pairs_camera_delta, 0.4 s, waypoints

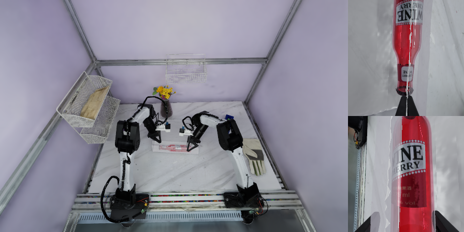R 93 209 935, -55 83 9, 2 -10 100, 66. L -95 163 928, 42 84 35, -1 39 -92, 3. Camera 888, -1 -65 -76

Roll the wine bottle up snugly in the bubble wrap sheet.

R: position x=+4 y=-5 z=+7 rotation rx=+2.8 ry=+0.2 rz=-1.2 grip=-4 | L: position x=+3 y=-8 z=+9 rotation rx=+3.0 ry=+0.7 rz=-1.5 grip=-3
